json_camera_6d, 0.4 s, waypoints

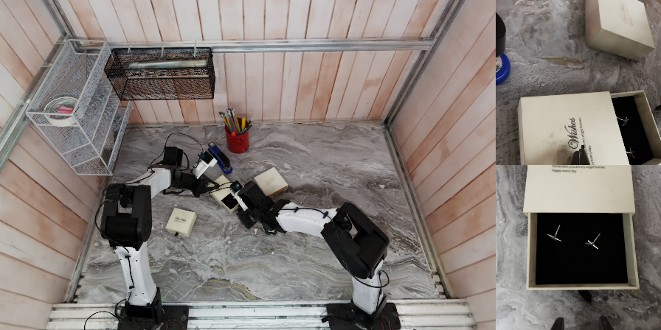R -13 157 1020, -39 7 92, 74 -57 36, 25. L -115 76 1056, 81 18 56, 47 38 -80, 0. Camera 968, -2 -56 -83
{"right": {"position": [-0.013, 0.157, 1.020], "rotation": [-0.554, -0.815, -0.168, 0.736, -0.574, 0.358], "gripper": 0.025}, "left": {"position": [-0.115, 0.076, 1.056], "rotation": [0.360, -0.906, -0.222, 0.470, 0.382, -0.796], "gripper": 0.000}}

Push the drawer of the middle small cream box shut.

{"right": {"position": [-0.017, 0.159, 1.023], "rotation": [-0.544, -0.820, -0.178, 0.741, -0.569, 0.357], "gripper": 0.026}, "left": {"position": [-0.124, 0.095, 1.077], "rotation": [0.395, -0.906, -0.154, 0.525, 0.360, -0.771], "gripper": 0.000}}
